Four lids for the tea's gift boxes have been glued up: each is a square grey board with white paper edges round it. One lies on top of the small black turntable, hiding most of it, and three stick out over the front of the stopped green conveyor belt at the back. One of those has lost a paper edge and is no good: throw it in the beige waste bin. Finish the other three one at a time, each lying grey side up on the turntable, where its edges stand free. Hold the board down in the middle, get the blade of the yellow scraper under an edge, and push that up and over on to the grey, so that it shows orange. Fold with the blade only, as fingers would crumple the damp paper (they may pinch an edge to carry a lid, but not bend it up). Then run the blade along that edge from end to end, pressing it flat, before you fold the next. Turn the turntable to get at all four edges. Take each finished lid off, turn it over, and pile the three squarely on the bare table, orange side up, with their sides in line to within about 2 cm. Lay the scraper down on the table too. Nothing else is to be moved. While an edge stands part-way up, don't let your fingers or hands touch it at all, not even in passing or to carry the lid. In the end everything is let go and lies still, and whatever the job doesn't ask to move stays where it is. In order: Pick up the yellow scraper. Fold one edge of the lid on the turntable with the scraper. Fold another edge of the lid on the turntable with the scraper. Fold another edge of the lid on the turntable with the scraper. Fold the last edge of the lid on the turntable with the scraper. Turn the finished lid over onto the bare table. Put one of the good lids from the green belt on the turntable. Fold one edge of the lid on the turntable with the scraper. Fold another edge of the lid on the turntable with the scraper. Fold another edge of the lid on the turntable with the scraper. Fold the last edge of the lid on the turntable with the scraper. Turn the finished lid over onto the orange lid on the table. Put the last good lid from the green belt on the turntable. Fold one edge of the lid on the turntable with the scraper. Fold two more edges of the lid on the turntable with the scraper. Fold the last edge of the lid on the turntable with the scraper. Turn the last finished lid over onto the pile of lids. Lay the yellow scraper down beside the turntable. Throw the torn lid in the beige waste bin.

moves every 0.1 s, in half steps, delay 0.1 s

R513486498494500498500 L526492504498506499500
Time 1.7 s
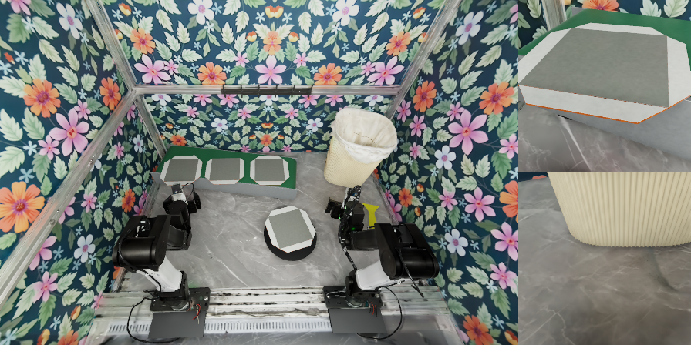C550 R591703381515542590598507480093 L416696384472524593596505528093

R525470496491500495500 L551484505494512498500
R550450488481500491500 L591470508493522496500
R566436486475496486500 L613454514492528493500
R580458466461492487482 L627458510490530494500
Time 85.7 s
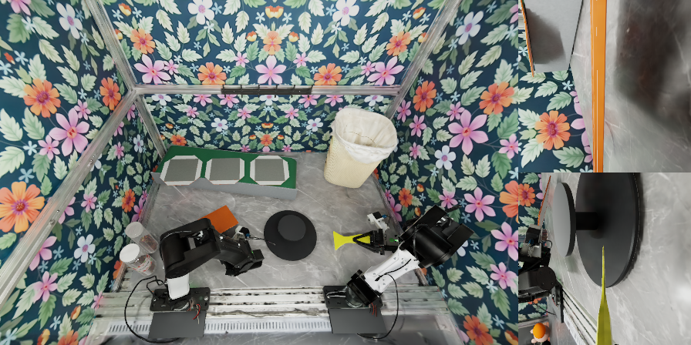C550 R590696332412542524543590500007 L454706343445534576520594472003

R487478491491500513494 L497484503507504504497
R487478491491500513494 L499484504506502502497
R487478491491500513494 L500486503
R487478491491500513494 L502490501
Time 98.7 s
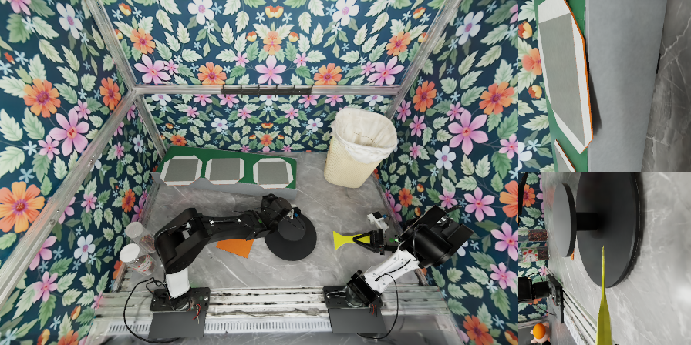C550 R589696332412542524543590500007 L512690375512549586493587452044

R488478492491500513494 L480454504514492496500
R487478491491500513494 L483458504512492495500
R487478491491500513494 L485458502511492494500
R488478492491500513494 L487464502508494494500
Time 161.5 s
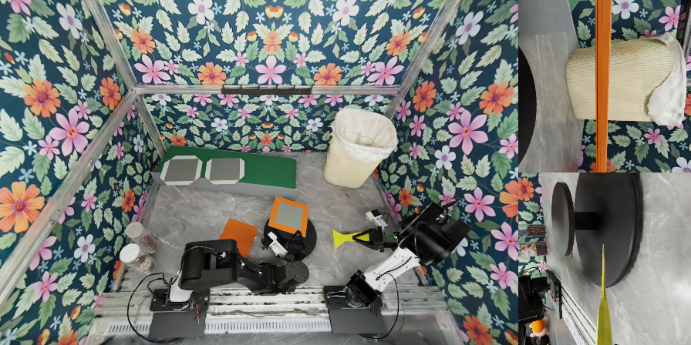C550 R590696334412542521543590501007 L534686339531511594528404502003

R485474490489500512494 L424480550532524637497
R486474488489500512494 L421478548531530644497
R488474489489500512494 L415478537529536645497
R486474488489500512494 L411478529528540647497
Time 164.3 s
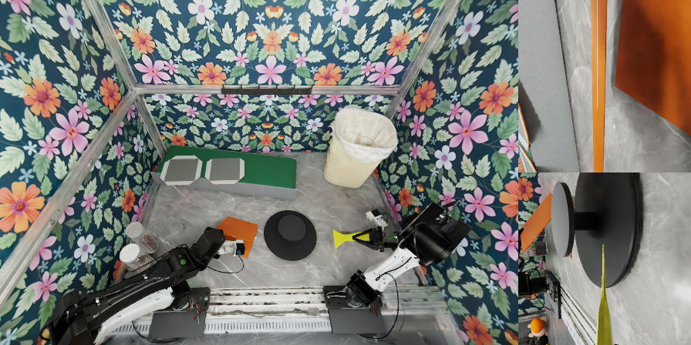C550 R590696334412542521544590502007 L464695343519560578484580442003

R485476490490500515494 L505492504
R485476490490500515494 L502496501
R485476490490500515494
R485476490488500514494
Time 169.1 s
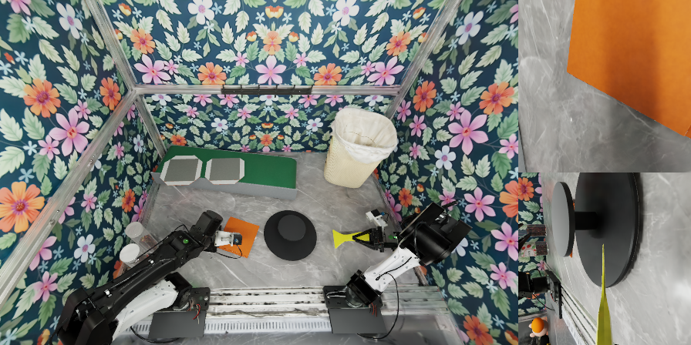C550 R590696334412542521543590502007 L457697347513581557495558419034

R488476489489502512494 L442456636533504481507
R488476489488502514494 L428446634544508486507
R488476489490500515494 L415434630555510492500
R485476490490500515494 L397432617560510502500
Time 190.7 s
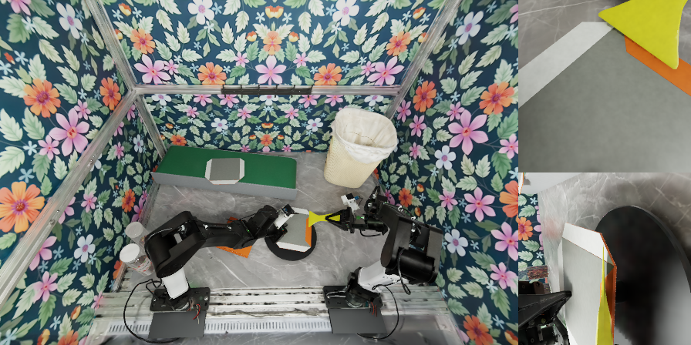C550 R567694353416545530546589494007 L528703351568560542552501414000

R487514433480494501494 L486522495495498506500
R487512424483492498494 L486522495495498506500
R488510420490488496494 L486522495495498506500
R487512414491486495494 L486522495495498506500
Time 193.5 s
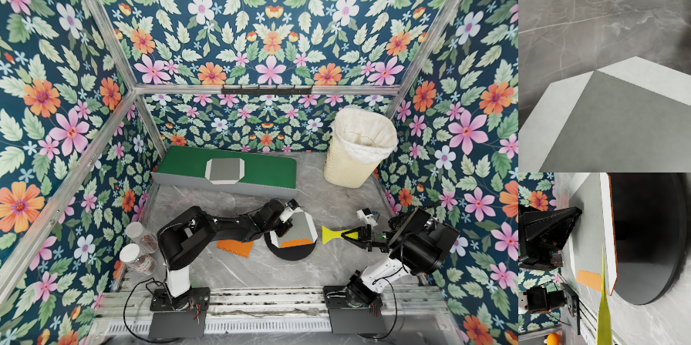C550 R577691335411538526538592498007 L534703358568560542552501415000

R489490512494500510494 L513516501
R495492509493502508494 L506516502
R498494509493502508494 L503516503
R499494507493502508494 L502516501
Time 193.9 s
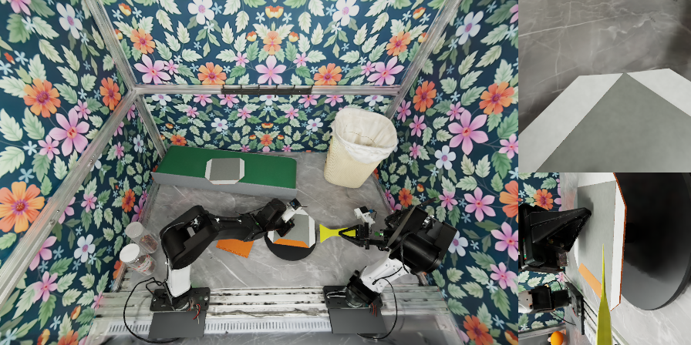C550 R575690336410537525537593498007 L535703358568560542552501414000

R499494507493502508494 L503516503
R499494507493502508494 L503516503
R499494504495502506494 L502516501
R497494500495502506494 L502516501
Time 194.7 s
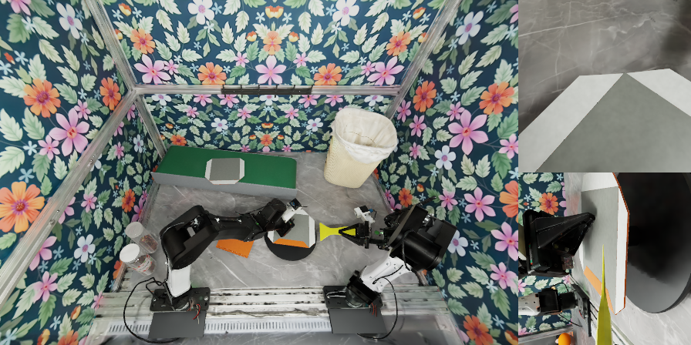C550 R575690337410534526535594496007 L535703358568560542552501414000

L500516503
L502516501
R509526508499498486494 L500516500
R520554517497498473494 L500518497498498506500
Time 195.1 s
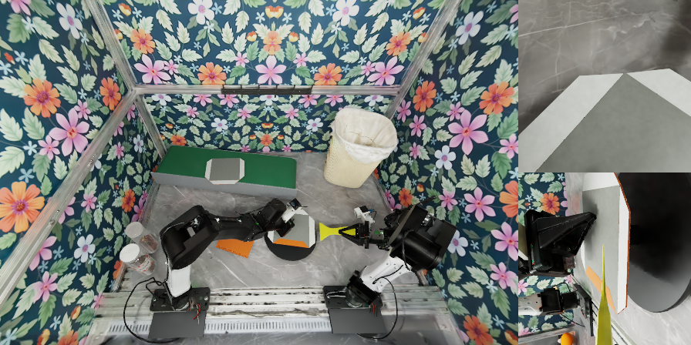C550 R575690337410534525534594494007 L535703358568560542552501414000

R520570528498496466494 L498520496496498507500
R521574534499494462494 L497522495495498509500
R505554537502496473494 L497522495496496507500
R491532537505498486494 L497522495496496507500
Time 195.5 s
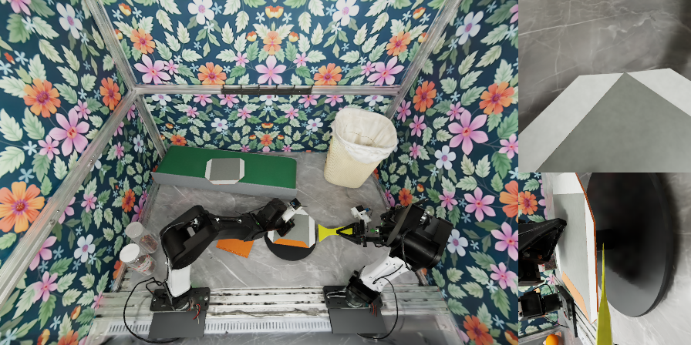C550 R575697341413545521544589493007 L535703358568561541552501414000

R482510530505498497494 L497522495496498507500
R477494520507498504494 L497522495495498506500
R481478510509500511494 L497520495495498506500
R485468502511500515494 L497522495495498506500
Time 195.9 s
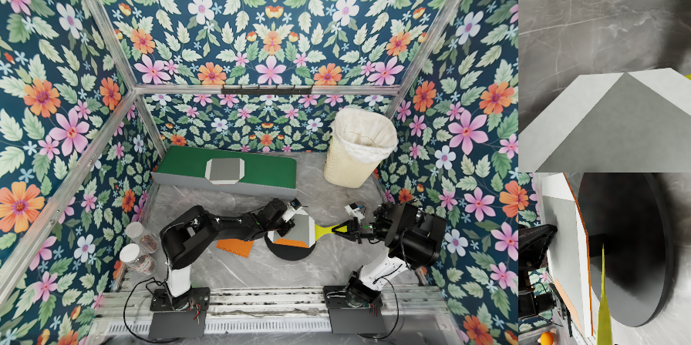C550 R572698343412544518543590493007 L535703358567561542552501415000

R486468501511502515494 L497522495496498505500
R487470502511502515494 L497522495496498505500
R487480512509504511494 L497522495496498505500
R486488522509504508494 L497522495496498505500
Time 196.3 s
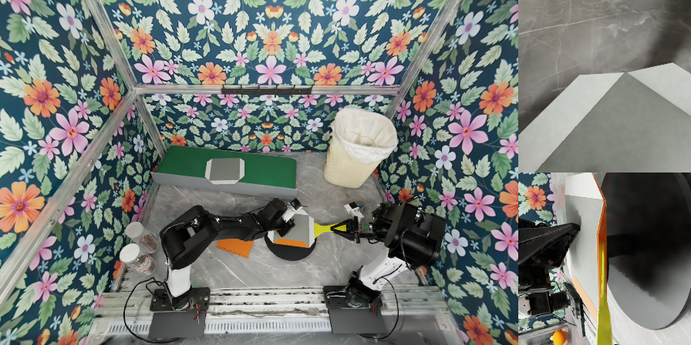C550 R570694343409538520537593494007 L535703358567561542552501415000

R484498531507504504494 L497520495496498505500
R484506539507504501494 L497520495496498505500
R488512540508504497494 L497522495496498505500
R491516540511504494494 L497522495496498505500
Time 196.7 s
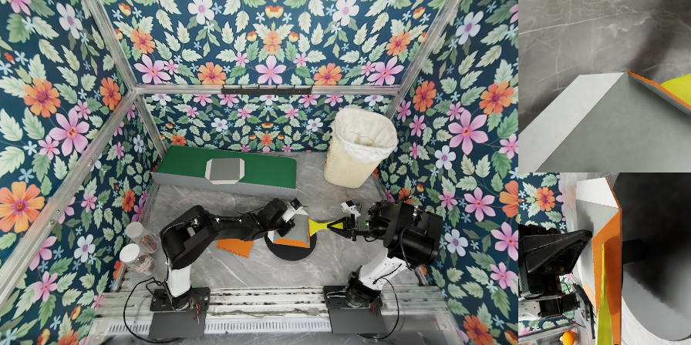C550 R567694345408535519534594492007 L535703358567561542552501415000

R495514533511502494494 L497520495496498505500
R496512526511500494494 L497520495496498505500
R501504523509502492494 L497520495496498505500
R506498524508504494494 L497522495496498505500
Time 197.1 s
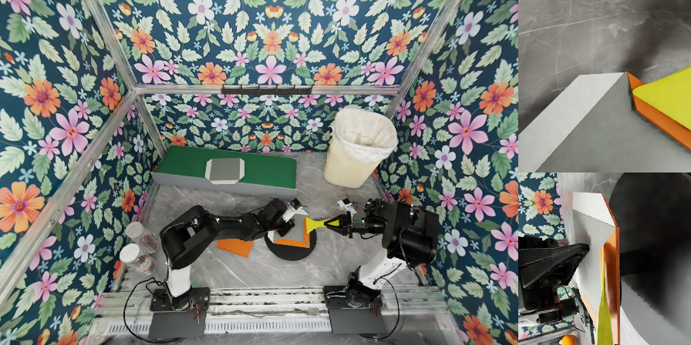C550 R565695348409536519535593491007 L535703358567561542552501415000

R511494545512508484494 L497522495496498505500
R514488568517510475494 L497522495496498505500
R513484567522508472494 L504500498501498498500
R511486557524506473494 L513480503505498491500
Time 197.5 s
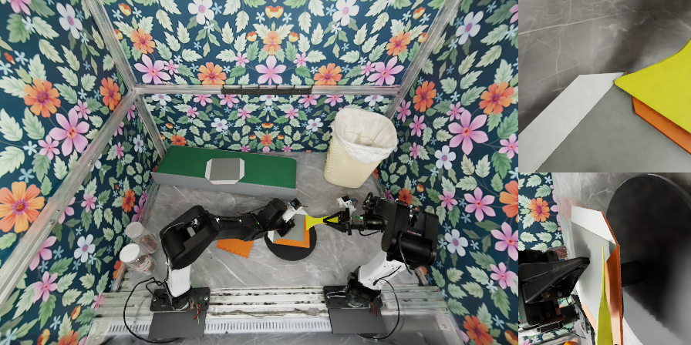C550 R564694352410540521538592490007 L535703358567561542552501415000

R509498526518504479494 L523452510511498481500
R506508502516500485494 L532426515517498472500
R507508498513500488494 L542398521523498462500
R507510498512500489494 L551372526528498453500
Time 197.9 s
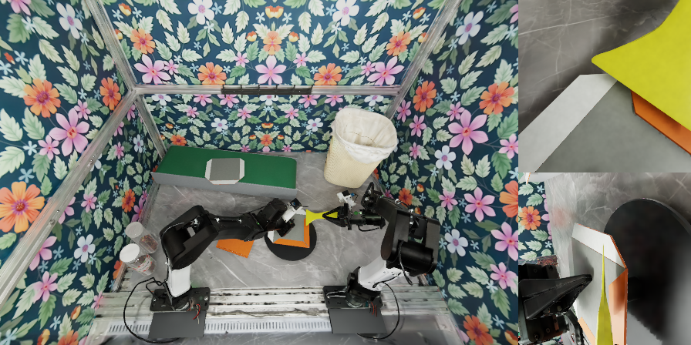C550 R564693354413544523543590492007 L536703358568561542552501415000

R509506505515500489494 L557352532532498448500
R509504508515500489494 L565334535536498441500
R509504508515500489494 L554338526536498444500
R511504509515500489494 L541346514533500447500
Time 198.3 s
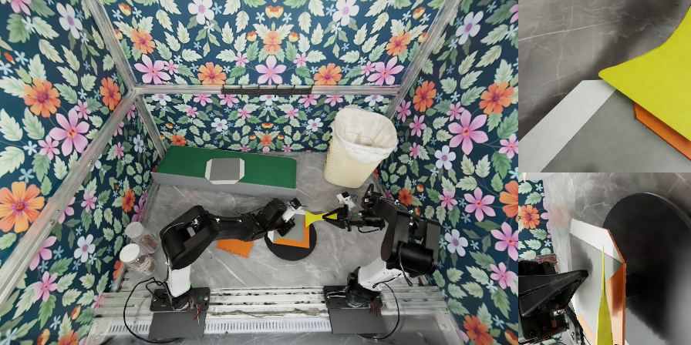C550 R564693354413544523543590492007 L536702358569558543553501415000

R509504508514500491494 L518360497528500453500
R506504508511500494494 L502360486528500456500
R503504505505498497494 L499362483526500459500
R502502504 L502370486524500460500
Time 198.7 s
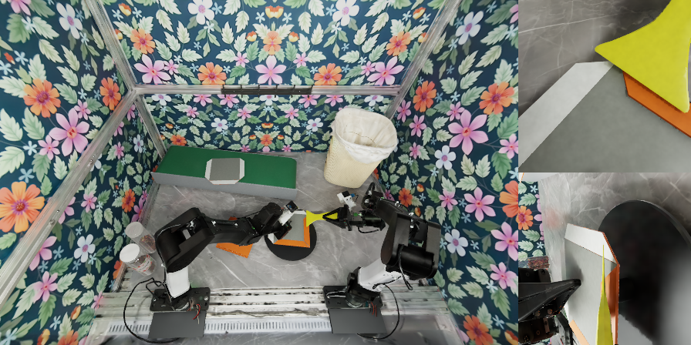C550 R565694355415546525547588497007 L530703353569558543552501415000

L514388502522500463500
L524404515521498467500
L531416522519498469500
L530428526517498472500
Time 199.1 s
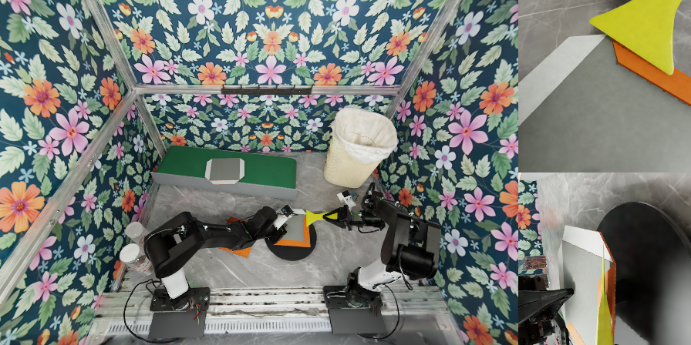C550 R565694355415546525548588498007 L528703351569559543552501415000

L524442521513498479500
L519456514509500484500
L510478506504500493500
L498498499497500503500
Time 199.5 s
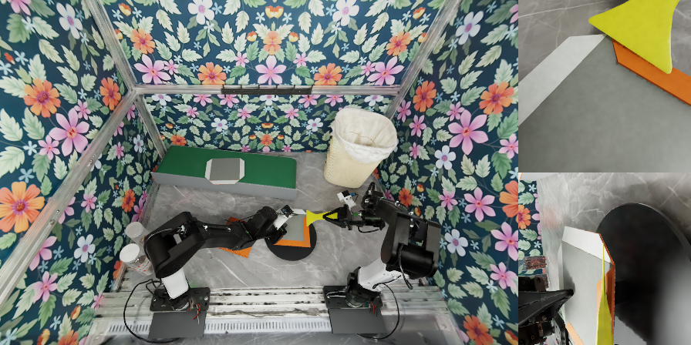C550 R565694355415546525548588498007 L528703351569559543552501415000

L494510498495500506500
L488522492494500510500
L488522492495500509500
L488522492493500508500
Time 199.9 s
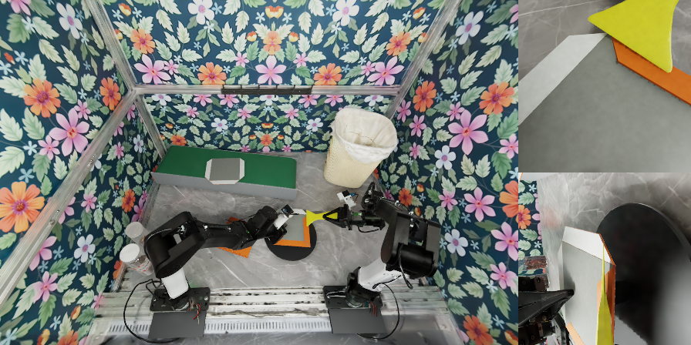C550 R565694355415546525547588498007 L528703351568560542552501415000

L488522492493500508500
L488522492493500508500
L488522492493500508500
L488522492493500508500
L488522492493500508500
L488522492493500508500
L488522492493500508500
L488522492493500508500
L488522492493500508500
L488522492493500508500
L488522492493500508500
R497508495500494500494 L488522492493500508500
R495518490498488499494 L488522492493500508500
R493518478490488499494 L488522492493500508500
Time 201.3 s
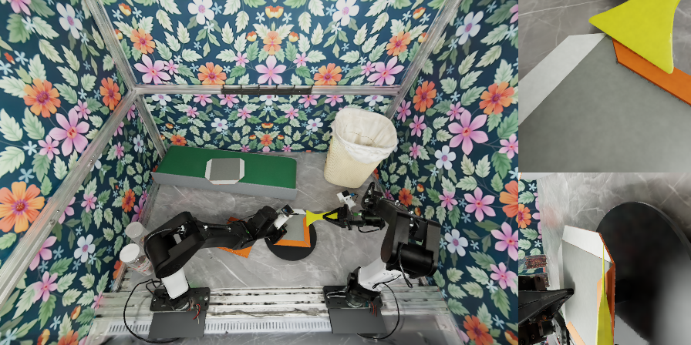C550 R565694355414546523547588498007 L528703351568560542552501415000

R493516462483490501494 L488522492493500508500
R492514445483492498494 L488522492493500508500
R493512435481494497494 L488522492493500508500
R492512427487494497494 L488522492493500508500
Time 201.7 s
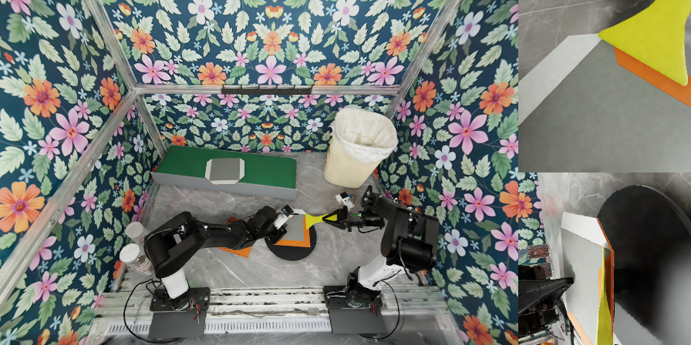C550 R564695352412545518545589496007 L528703351568560542552501415000

R493512417491494495494 L488522492493500508500
R493512411492494493494 L488522492493500508500
R493512408492494493494 L488522492493500508500
R491512407491494495494 L488522492493500508500
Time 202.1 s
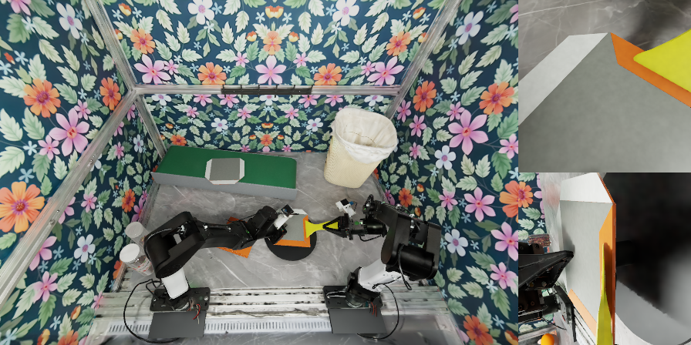C550 R563695342412545518545589496007 L528703351568560542552501415000

R491512407491494495494 L488522492493500508500
R490512406491492495494 L488522492493500508500
R488512404491490495494 L488522492493500508500
R487506403491488498494 L488522492493500508500
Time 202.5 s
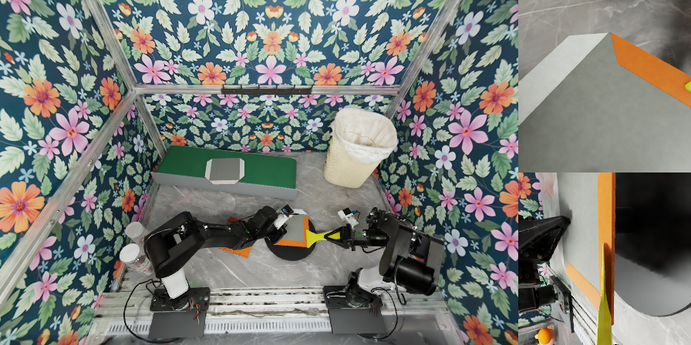C550 R562695332413545519545589496007 L528703351568560542552501415000

R482502402494486500494 L488522492493500508500
R486480419499488510494 L488522492493500508500
R489460434503488518494 L488522492493500508500
R497454458504492522494 L488522492493500508500
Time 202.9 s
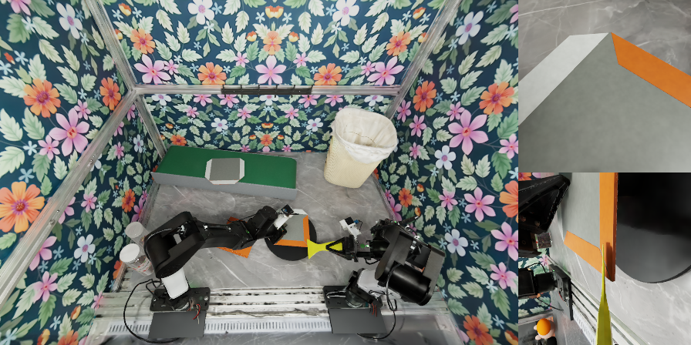C550 R562694324412544518544590498007 L528703351568560542552501415000

R500456473503496521494 L488522492493500508500
R509474492499498513494 L491520498493500508500
R516488503495500506494 L495520503493500508500
R524498513489500504494 L498520511495500506500
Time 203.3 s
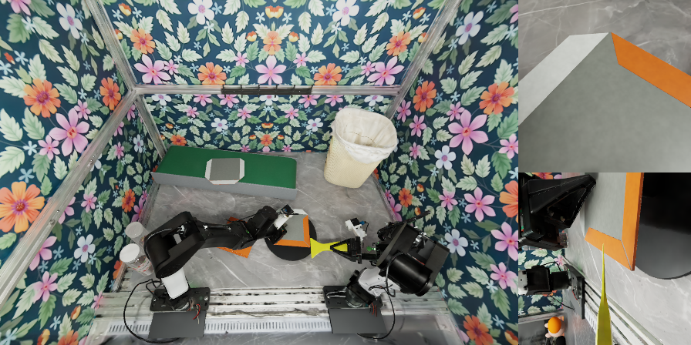C550 R565690323409537521538593502007 L528703351568560542552501415000

R531502519489502501494 L503518518
R537504527490504499494 L507518522
R540508530491504498494 L511516521497500503500
R539508531490506499494 L515516516
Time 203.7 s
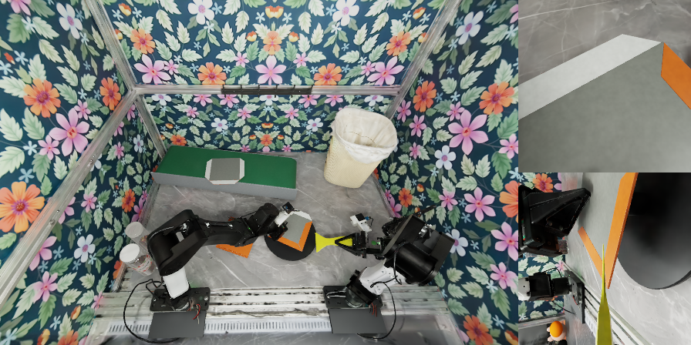C550 R572690329410537523538592500007 L529703355567561543553501415000

R538508533490506499494 L517514515499500502500
R523502534490508502494 L519514511
R511496533492508506494 L520514510497502500500
R491490529494506510494 L523514507
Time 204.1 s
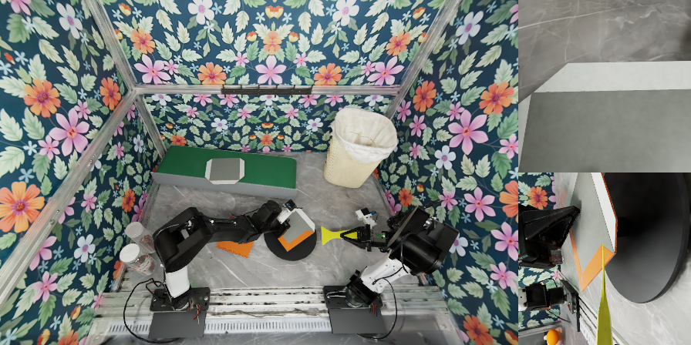C550 R577691335411539525540592498007 L531703357567560543553501415000

R479486527494504513494 L526514504
R474488517495500512494 L526516501
R475490510495498509494 L521516500
R483494504495500506494 L513516501
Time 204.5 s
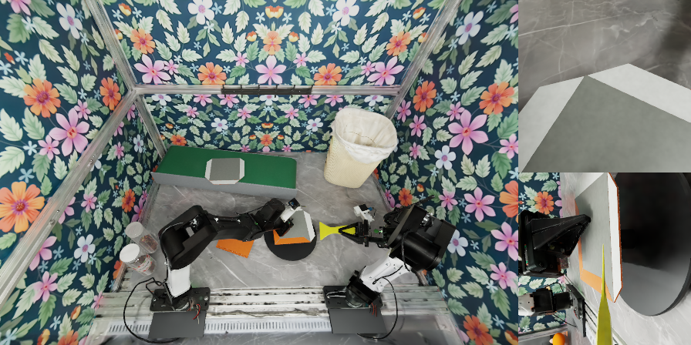C550 R575690339410536525537593498007 L535703358568560542552501414000

R490496502495502506494 L506516502
R494496500496502505494 L503516503
R494496500496502505494 L503516503
R493496499495502503494 L503516503
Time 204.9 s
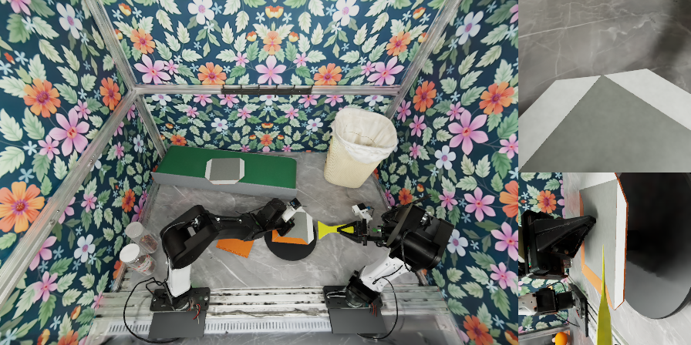C550 R574690339410535524536593498007 L536703358569560541551500414000

R494498498495502503494 L503516503
R494498498 L503516503
R497498497 L503516503
R495498496 L503516503
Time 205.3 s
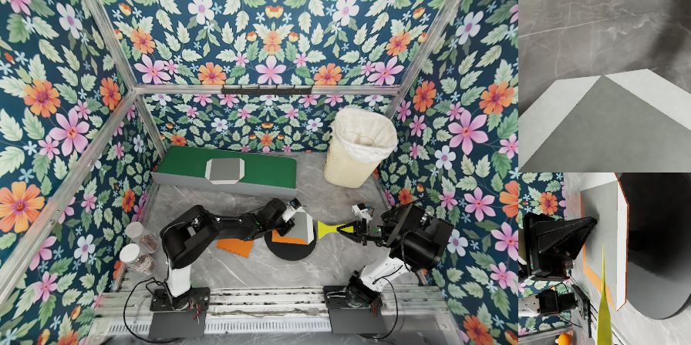C550 R574690340410535525535594496007 L536703358569560541551500414000

R495500496 L502516501
R497500497 L502516501
R497500497 L503516503
L503516503
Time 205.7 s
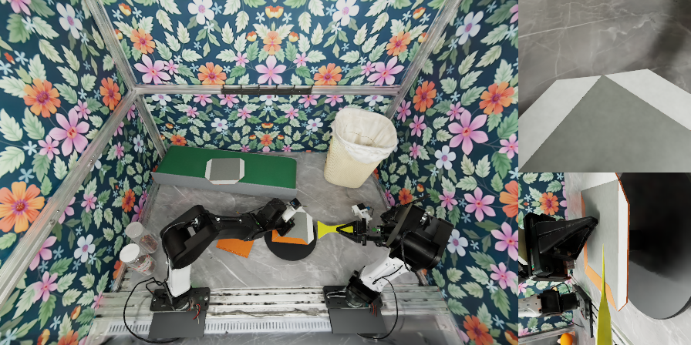C550 R574690340409535524535594495007 L536703358569560541551500414000

L502516501
L503516503
L502516501
L502516501
R509524508501498487494 L500518500
R518552516498496475494 L500518497498496506500
R519566524498494466494 L498520496496496507500
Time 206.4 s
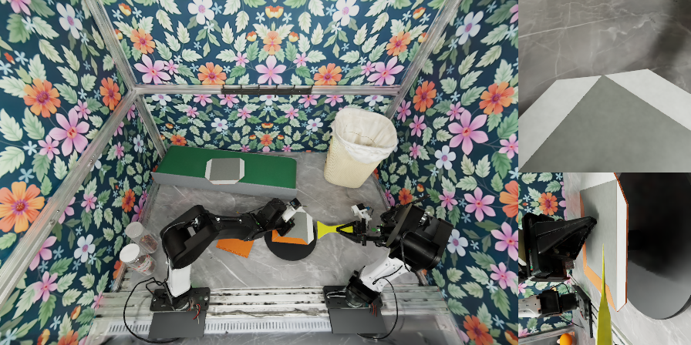C550 R574691340410537524537593495007 L536703358569560541551501414000

R520572528498494463494 L497522495495496509500
R505550531497496476494 L497522495496496507500
R491530532498498487494 L497522495495496506500
R479510524498498499494 L497522495495498506500
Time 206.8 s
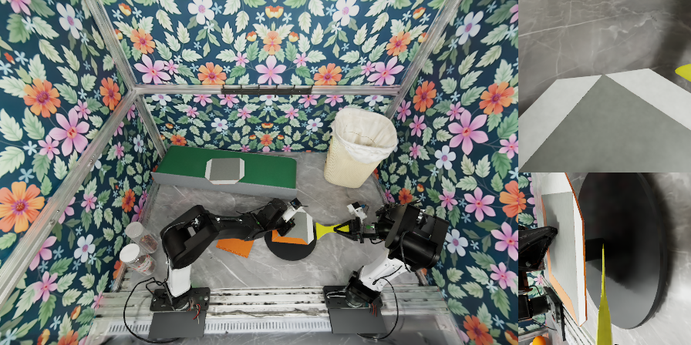C550 R573698344414547520547588496007 L536703358568561542552501414000

R476496519500498506494 L497522495495498506500
R478480507502500513494 L497522495495498506500
R481470497504500517494 L497522495495498506500
R486466495504502520494 L497522495495498506500
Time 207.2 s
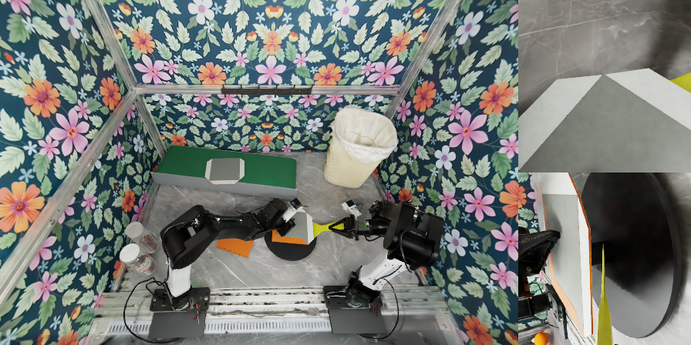C550 R570697345412544518544590496007 L536703358567561542552501414000

R486466495504502520494 L497522495496498505500
R486474504504504517494 L497522495496498505500
R487482512502504513494 L497522495496498505500
R484492521503504508494 L497522495496498505500
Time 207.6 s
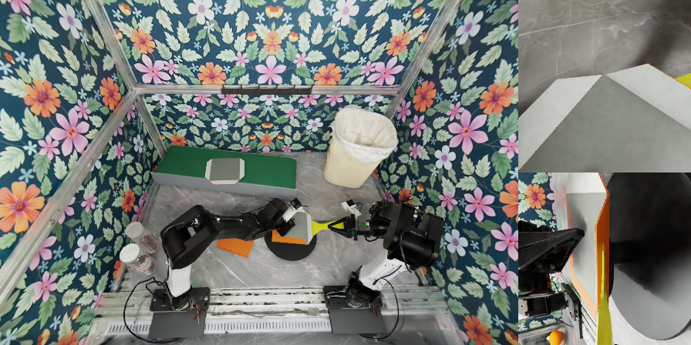C550 R568694345409538519538592497007 L536703358567561542552501414000

R482498530503504505494 L497522495496498505500
R485506535503504503494 L497522495496498505500
R487510539504504498494 L497522495496498505500
R491512535504502495494 L497522495496498505500
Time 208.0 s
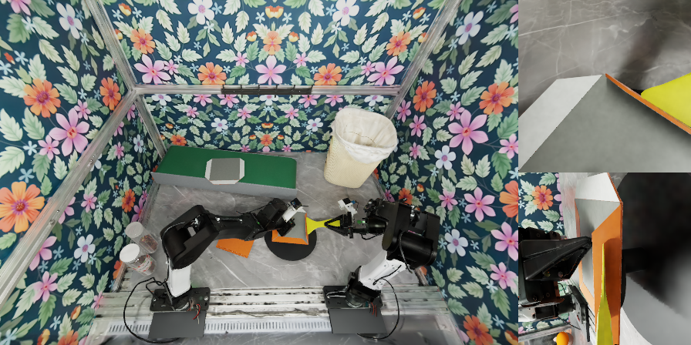C550 R564694348409536518536593496007 L536703358567561542552501414000

R494514532504502495494 L497522495496498505500
R497508521 L497522495496498505500
R501502514503502500494 L497522495496498505500
R506496524503504497494 L497522495496498505500
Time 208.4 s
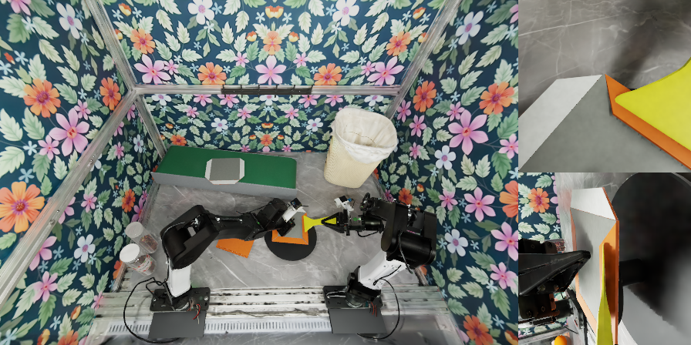C550 R563695350409537518537593495007 L536703358567561542552501414000

R508492536504506493494 L497522495496498505500
R510488559508506485494 L497522495496498505500
R512484580514506478494 L497522495496498505500
R512488572515504476494 L504500498500498497500
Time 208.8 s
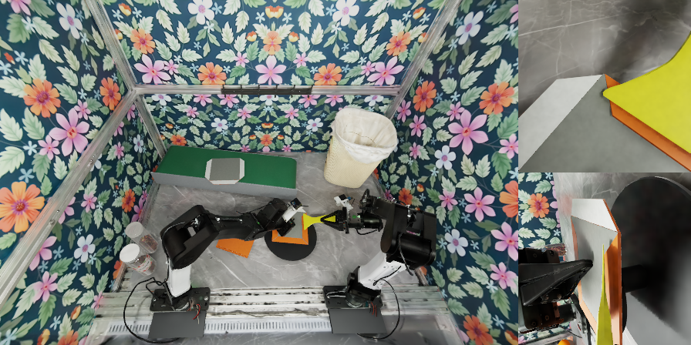C550 R562694355410540519539592494007 L536703358567561542552501414000

R512494556516502479494 L513480503505498491500
R510504525510502485494 L523452510511498481500
R509508505509500489494 L534426516517498472500
R509506502509500489494 L542398521523498462500
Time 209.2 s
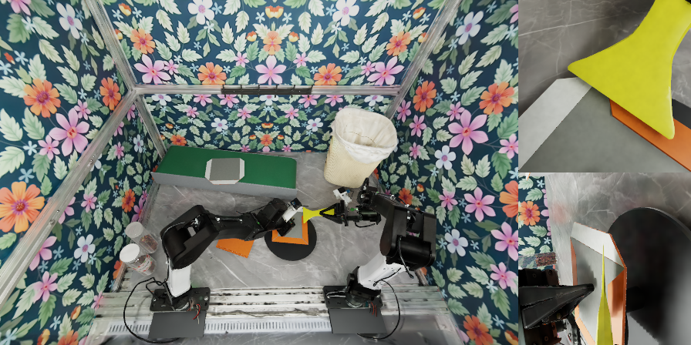C550 R562693359412543521544590496007 L536703358567561542552501414000

R509506502508500491494 L551372526527498454500
R509506508508500491494 L559354533531498447500
R511506509507500492494 L566334537536498441500
R511506509507500492494 L554338526536498444500
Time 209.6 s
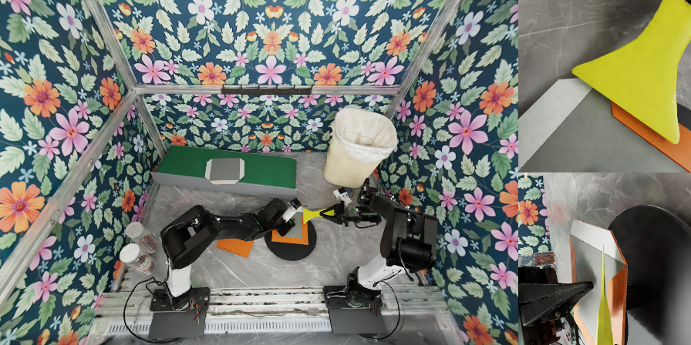C550 R562693358413544521544590497007 L536702358569559542552500415000

R511506509507500492494 L539346513533498447500
R508506509508500494494 L517360493528500453500
R506504508507500495494 L502358480528500456500
R505502507505500497494 L497362476526500459500
